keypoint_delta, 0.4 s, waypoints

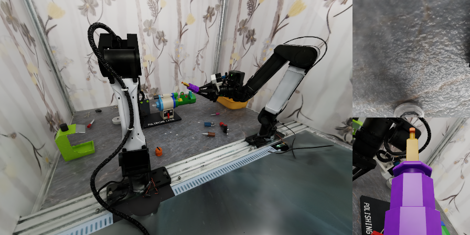R 117 233 707, -100 -2 -5, -3 -57 82, 16. L -191 396 594, 1 100 0, 90 -1 43, 23. Camera 430, 0 48 88, 100 0 0

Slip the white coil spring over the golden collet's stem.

R500501500500491514501509488 L516432495508493518548499542
